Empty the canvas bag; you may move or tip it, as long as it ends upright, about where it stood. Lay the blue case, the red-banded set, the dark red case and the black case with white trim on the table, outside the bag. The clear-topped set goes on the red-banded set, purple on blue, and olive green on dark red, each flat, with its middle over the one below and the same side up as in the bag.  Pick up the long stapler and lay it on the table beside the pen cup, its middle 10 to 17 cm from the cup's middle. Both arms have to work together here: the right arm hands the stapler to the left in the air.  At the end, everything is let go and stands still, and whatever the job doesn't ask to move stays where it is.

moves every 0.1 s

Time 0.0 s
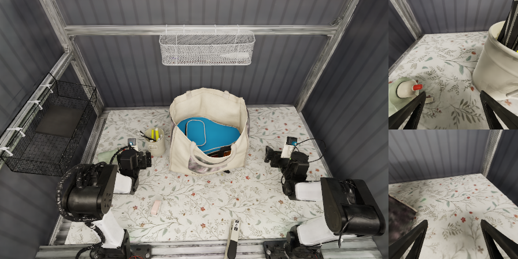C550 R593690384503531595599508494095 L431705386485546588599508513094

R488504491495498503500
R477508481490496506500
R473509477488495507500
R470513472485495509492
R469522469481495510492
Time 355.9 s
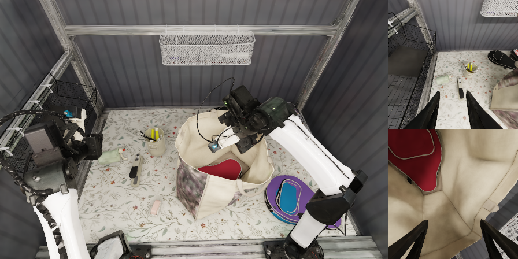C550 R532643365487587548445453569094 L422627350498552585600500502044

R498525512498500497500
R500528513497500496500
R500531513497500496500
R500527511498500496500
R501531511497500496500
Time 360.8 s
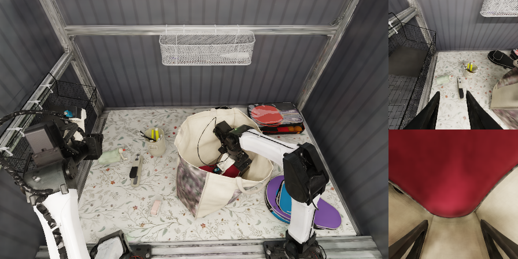C550 R545701374519595526435492575094 L422627350498552585600500502044

R507516505498498497500
R507519501497499498500
R508522497495500498500
R509525494494500497500
R510524491493500497500
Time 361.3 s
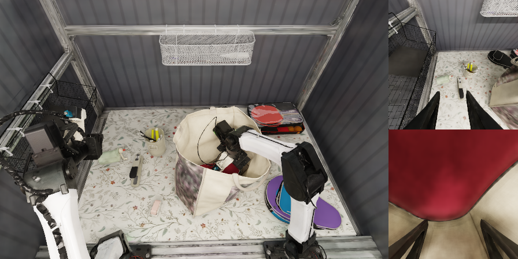C550 R544702378517594531433488574094 L422627350498552585600500502044

R512525489492500496500
R512526488491501496500
R511525486490501497500
R510524484489500497500
R508525482488500498500
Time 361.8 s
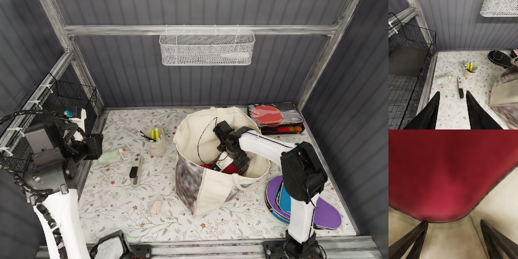C550 R544703379516593532433487573094 L422627350498552585600500502044

R506525480487499499500
R506524479487499499500
R506524479487499499500
R506524479487499499500
R506524479487499499500
R506524479487500499500
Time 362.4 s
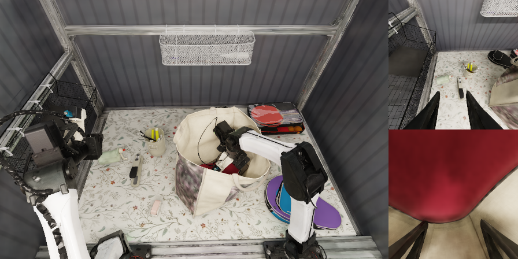C550 R543703379516593532432487572094 L422627350498552585600500502044

R507524479487500499500
R507524479487500499500
R507523480488500498500
R507520482489501498500
R508520483489501498500
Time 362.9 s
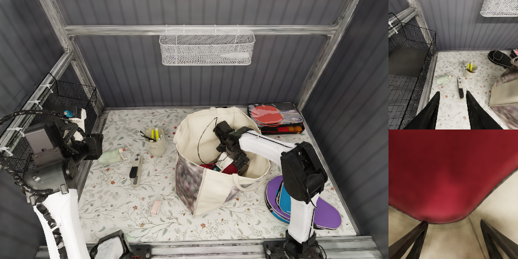C550 R542703378513594530432486572094 L422627350498552585600500502044

R508517484490501498500
R509515485491501497500
R510514486492501496500
R511513487493501496500
R511513487493501495500
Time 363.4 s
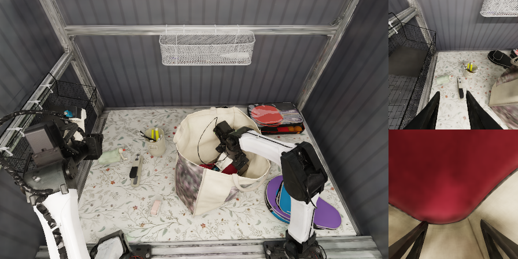C550 R541703378511595529432486572094 L422627350498552585600500502044

R511513487493501495500
R511513487493501495500
R512513487493501495500
R512513487493501495500
R512513487493501495500
R512513487493501495500
R512513487493501495500
R511513487493501495500
R500500500500500500500
hold
R501499500
R500499499
R500498499
R500497499
R500496499
R500495498
R500494498
R500493498
R504493502
R504487501
R504482499501501498500
R504480498502501497500
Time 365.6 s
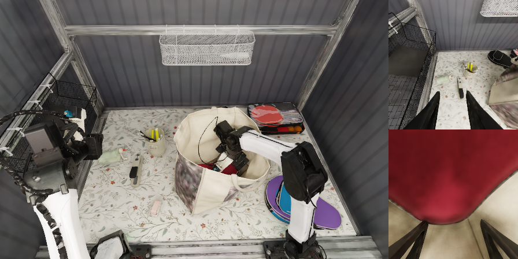C550 R541704377510596527432487572094 L422627350498552585600500502044

R504477499504501496500
R504479499504501495500
R504480499505501495500
R504480499505500495500
R503480500505500495500
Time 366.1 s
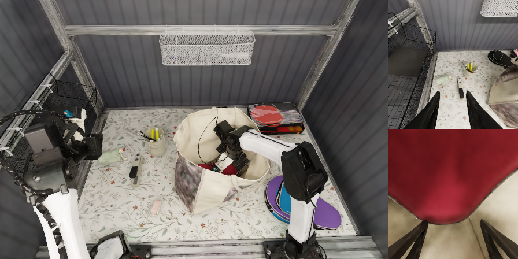C550 R542703376511596526433488573094 L422627350498552585600500502044

R503480500505499495500
R503480501505499495500
R503480501505499495500
R502481501505499496500
R501483502505499497500
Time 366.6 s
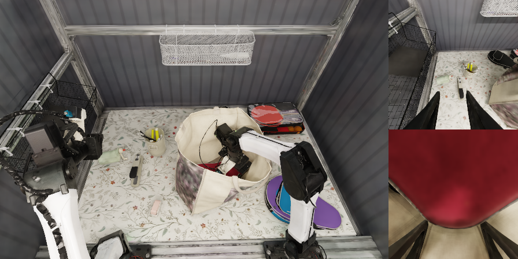C550 R547707370519597517433501574094 L422627350498552585600500502044

R492476515511499502500
R481465529518499508500
R481466529518499508500
R481468528517499509500
R482474524514500509500
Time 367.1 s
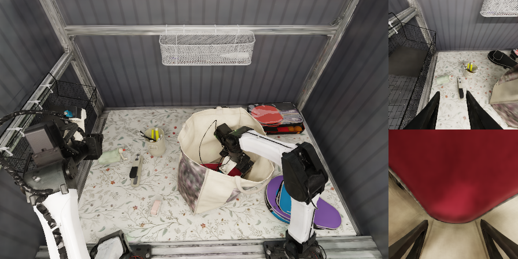C550 R547703371522596520432500574094 L422627350498552585600500502044

R485486518510500508500
R489497512506500505500
R493503507503500503500
R495503504
R498504501
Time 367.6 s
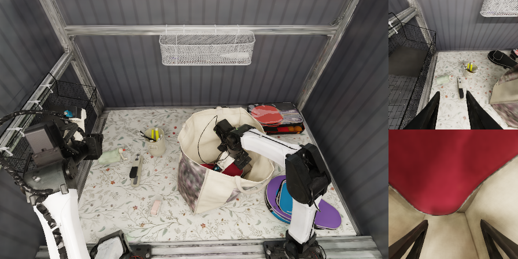C550 R544698376516594530433488573094 L422627350498552585600500502044

R499504499
R500504498
R500504497
R500504497
R501504497
R501504498
R501504498
R502504498
R502504498
R506506496498503499500
R511508493497505498500
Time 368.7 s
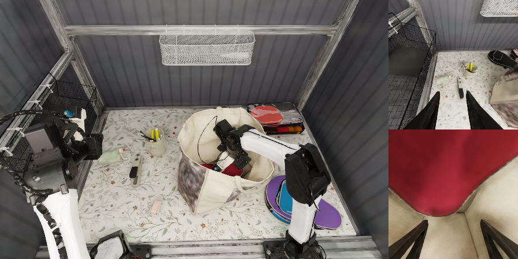C550 R544699376516594529434488574094 L422627350498552585600500502044

R510507494497505498500
R512507495497506498500
R511506496498506498500
R512506495498506498500
R512506496498506498500
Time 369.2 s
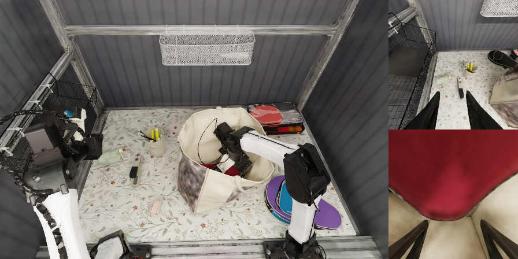C550 R545702373518595525437491577094 L422627350498552585600500502044

R512504497499506499500
R512504498499506498500
R512503498499505498500
R511502499499505498500
R511502499499505498500
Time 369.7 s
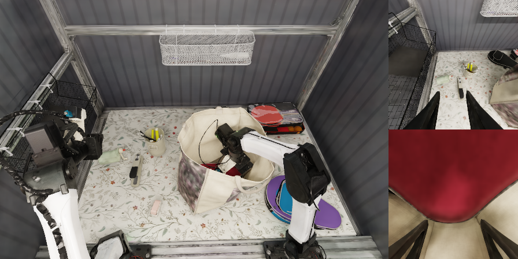C550 R547703372520595523441493580094 L422627350498552585600500502044

R510502499499504498500
R509501499499503498500
R508501500
R508500500
R507500501
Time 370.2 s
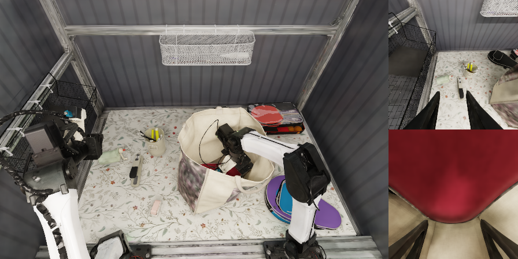C550 R548703372521595522443493582094 L422627350498552585600500502044

R506500501
R505500500
R504500500
R503499500
hold
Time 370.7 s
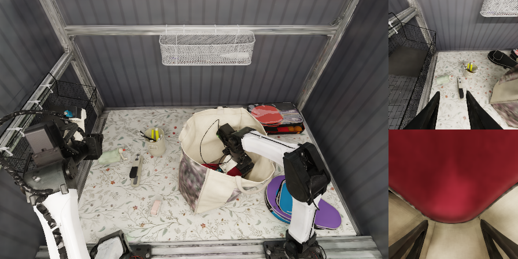C550 R549704372522595522443494582094 L422627350498552585600500502044

hold
hold
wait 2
R500505500
R500510501
R499510501
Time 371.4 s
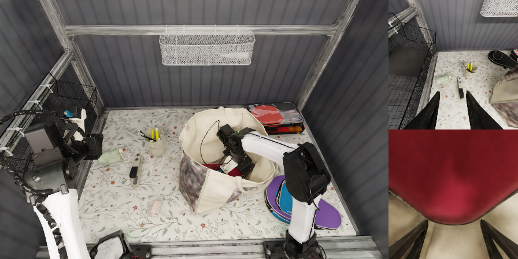C550 R550705371523595521444496582094 L422627350498552585600500502044

R497510503501499502500
R496510504
R496507504501499503500
R493505503501499503500
R491505502500499504500
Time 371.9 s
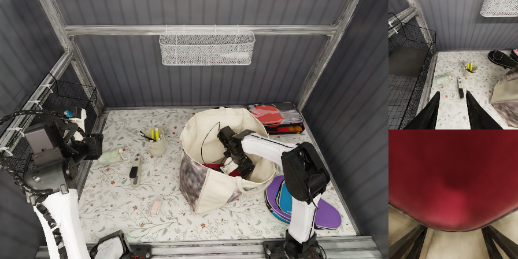C550 R551707371523595521444496583094 L422627350498552585600500502044

R489505500500499505500
R487504498499499505500
R486504498499498506500
R486503498499499506500
R488503499499499505500
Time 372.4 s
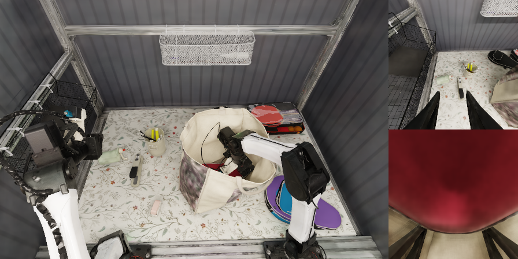C550 R551708371523595520444496583094 L422627350498552585600500502044

R488502499499499505500
R489502500500499504500
R489502500500499504500
R489502500500499504500
R489502500500499504500
R490502500500499504500
R491501501500499503500
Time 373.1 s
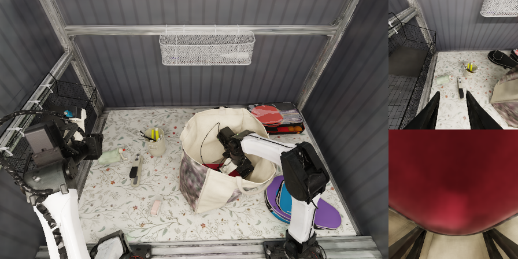C550 R550708370521596519444496583094 L422627350498552585600500502044

R493500501
R496500502
R497499502
R499498503
R499498502
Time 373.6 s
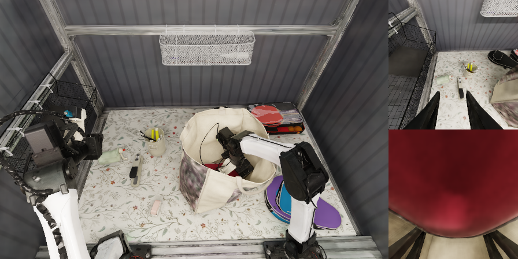C550 R548709370519596519443495582094 L422627350498552585600500502044

R499498502
R500498502
R500498502
R500498502
R500498502
R500498502
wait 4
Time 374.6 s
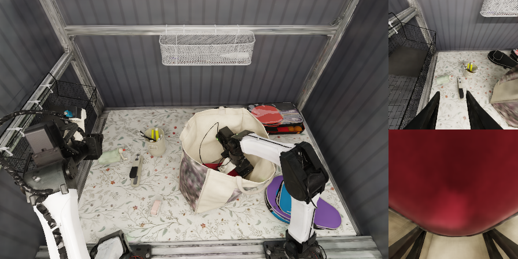C550 R548708371519596519443494582094 L422627350498552585600500502044

R501500500500500500460
R501500500500500500460
R501500500500500500460
R501500499500500500460
R501500499500500500460
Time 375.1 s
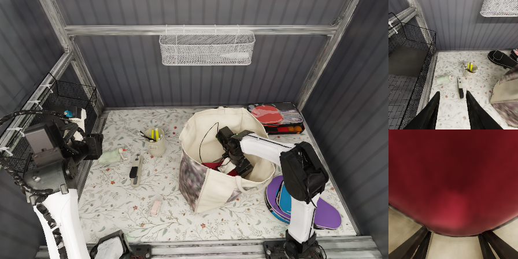C550 R548708371518596520443494582077 L422627350498552585600500502044

R501495496500499500490
R501490493500498500490
R500487487500495500490
R500485481500493500490
R500486477500491500490
R499489476499491500490
R499491481498492499490
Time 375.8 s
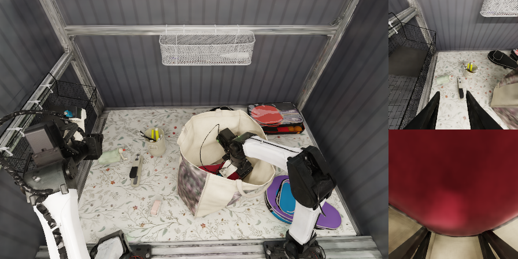C550 R547705367517596522439492579077 L422627350498552585600500502044

R498490486499494499490
R497488491499495499490
R497485494499496499490
R497484496500497499490
R497483499
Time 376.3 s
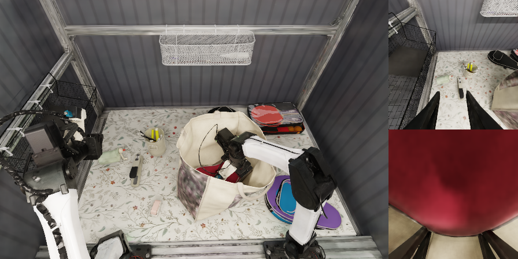C550 R546702366517596523436493577077 L422627350498552585600500502044

R498487497
R498490496
R499493496
R499493496
R499493496
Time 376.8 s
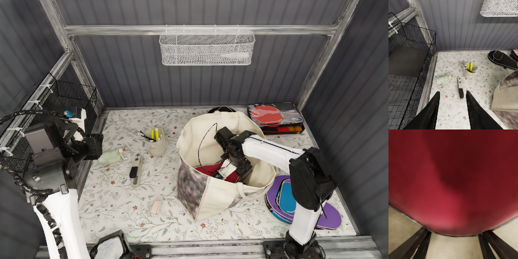C550 R545701366517596523436493576077 L422627350498552585600500502044

R499493496
R499494496
R499494497
R500495499
R500497499
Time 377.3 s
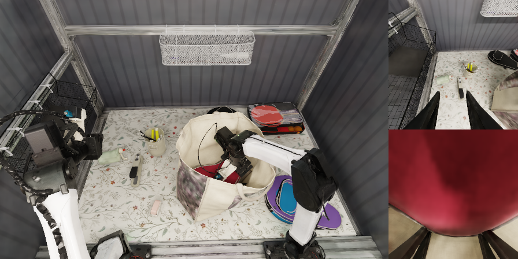C550 R545699365517596523435493576077 L422627350498552585600500502044

hold
hold
hold
R499487502502501499490
R498473505505502499490
R496460507509502499490
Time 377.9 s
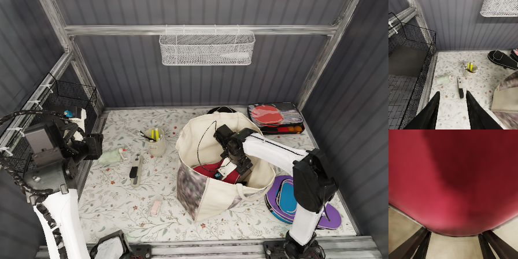C550 R544695366517595526434492575077 L422627350498552585600500502044

R496454508511502499490
R496452507512502499490
R496452508513502498490
R496452507514501498490
R497451508515501497490
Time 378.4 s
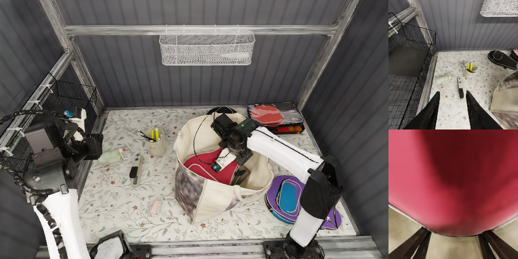C550 R540675369516590540432481571077 L422627350498552585600500502044

R498449508516501497490
R499447509518501496490
R500447508518501495490
R501446507519500494490
R503445506519500494490
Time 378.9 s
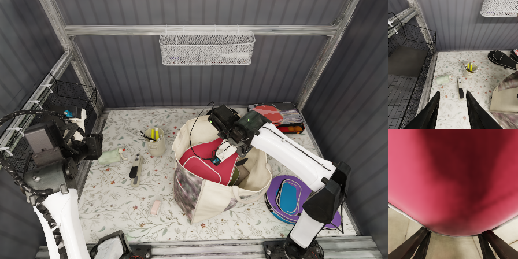C550 R539657369518581555428473564077 L422627350498552585600500502044

R505444506519500494490
R508444507518501497490
R512446507517502499490
R518450507513503504490
R521453507510503509490
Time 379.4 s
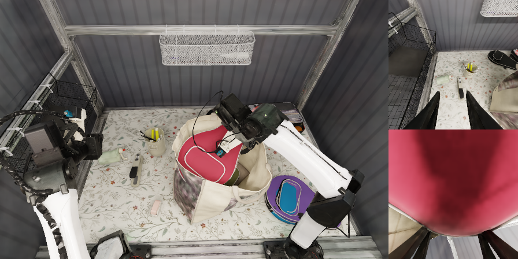C550 R540637369516570569426462556077 L422627350498552585600500502044

R525456508507504516490
R528460509504504522490
R528466506502503525490
R526470503501501526490
R526476499499498525490
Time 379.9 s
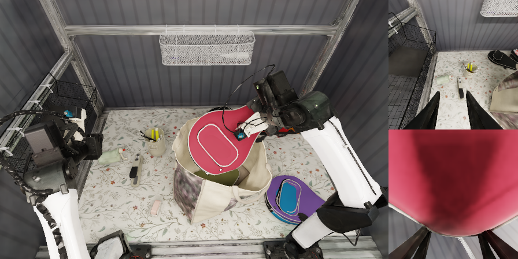C550 R555619369502569572442442558077 L422627350498552585600500502044

R526479497498497524490
R514486499499497518490
R512488497499496517490
R515489497498495518490
R515491501499497515490
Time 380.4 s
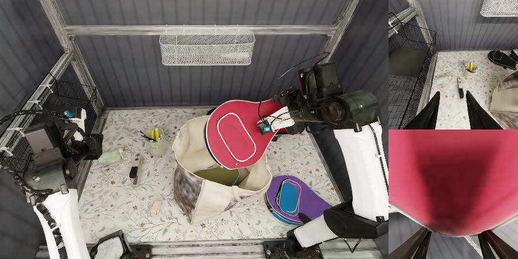C550 R568614366488572569455434561077 L422627350498552585600500502044

R518491502499499516490
R517496502498499517490
R527504510495505518490
R529511515493509517490
R526518521492511516490
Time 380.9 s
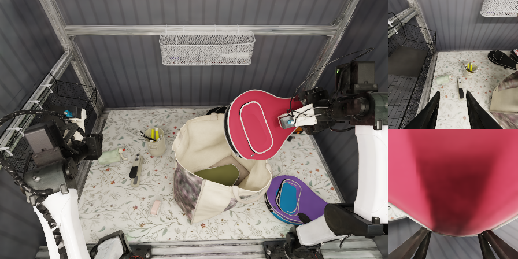C550 R580614364481573566472432568077 L422627350498552585600500502044

R526525527490513515490
R520523527491512512490
R523525526490513511490
R528526524491514510490
R530523522492514509490
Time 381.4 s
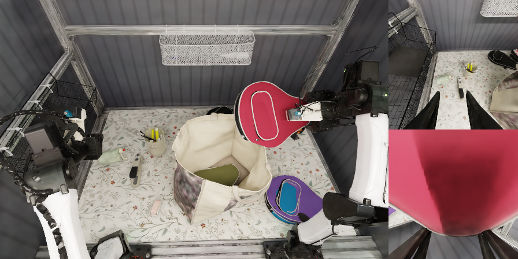C550 R590621370484578560489438578077 L422627350498552585600500502044

R534524521493514506490
R536525520493514505490
R541526519493515504490
R545527519493515502490
R547528518493515500490
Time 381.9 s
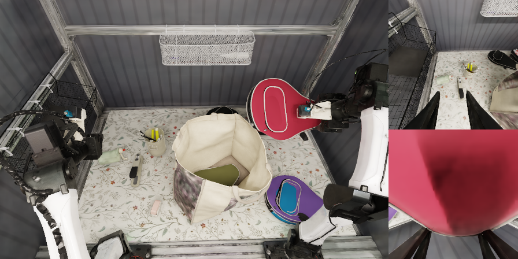C550 R602626372490582556501444583077 L422627350498552585600500502044

R550529517493514499490
R540523515494511499490
R539527515493511497490
R540530515492511496490
R542530514492511495490
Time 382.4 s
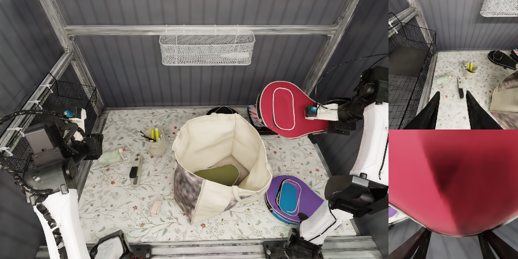C550 R616635374499588548512452587077 L422627350498552585600500502044

R541539513490511494490
R537547513487509494490
R531546512487507494490
R527549512486506493490
R524552511486506493490
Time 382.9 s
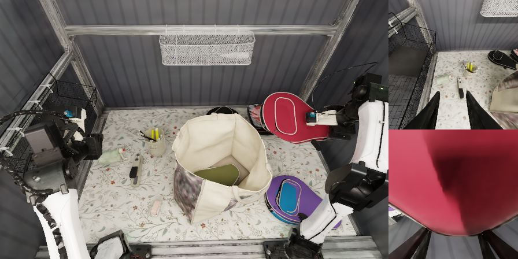C550 R625648375508594533515466593077 L422627350498552585600500502044

R521554509485506493490
R520555511486505493490
R520556512487506493490
R521557512488506493490
R518543511492506494490
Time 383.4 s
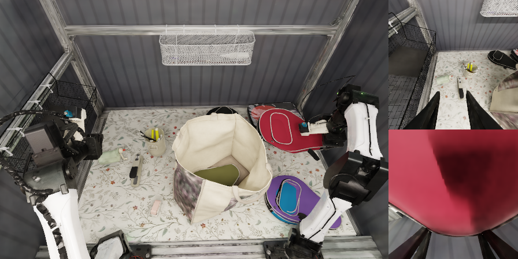C550 R629665376515598516515482597077 L422627350498552585600500502044

R519543511493506494490
R519545511493507494490
R519552511491507494490
R517548510492506495490
R515544509493506495490
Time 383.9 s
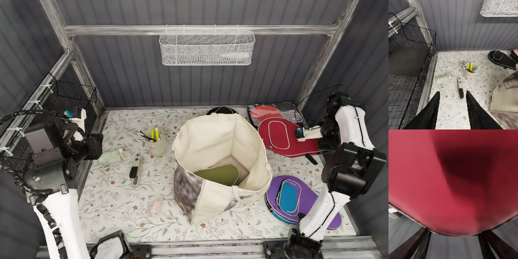C550 R633678379520598507517489598076 L422627350498552585600500502044

R514537507495505495490
R513535506495505495490
R512535505495505496490
R511533504495505497490
R509529503496505497490
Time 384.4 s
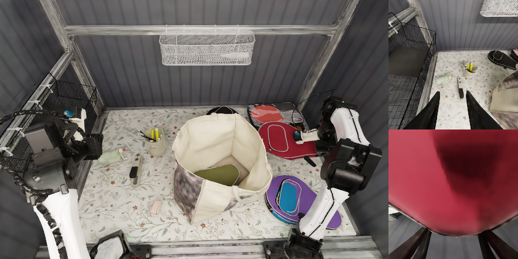C550 R636685380524597503519492598076 L422627350498552585600500502044

R508527502496504497490
R507527501496504498490
R507528501495504498490
R507529501495504498490
R507527500495504498490
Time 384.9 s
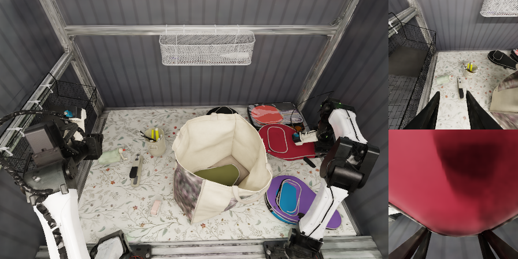C550 R637688381526597501520493598076 L422627350498552585600500502044

R506523500496504499490
R505520499497503499490
R504519499497503499490
R504519499497503499490
R504518498497503499490
